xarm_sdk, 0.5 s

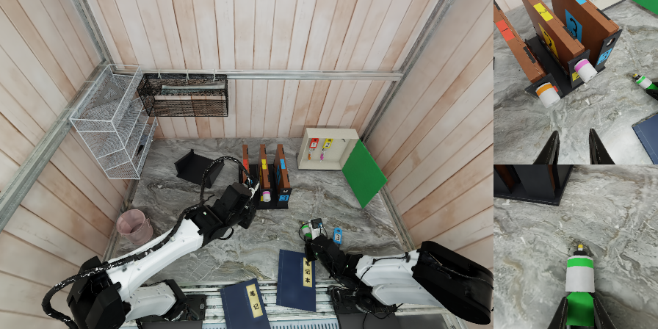R 214 -174 15, 75 16 -64, 20 -98 -1, 23. L 263 63 192, 59 -41 -70, -57 -82 0, 28. Camera -106 90 878, 62 -3 -78, -4 -100 1
right.set_servo_cartesian([214.1, -173.6, 14.9, -179.5, -50.4, 11.1])
right.set_gripper_position(214)
left.set_servo_cartesian([262.6, 63.4, 192.0, -180.0, -45.6, -34.9])
left.set_gripper_position(255)

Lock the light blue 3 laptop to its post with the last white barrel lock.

right.set_servo_cartesian([213.3, -174.5, 33.9, -179.5, -50.4, 11.0])
right.set_gripper_position(0)
left.set_servo_cartesian([262.6, 63.5, 191.9, -179.9, -45.6, -35.0])
left.set_gripper_position(259)
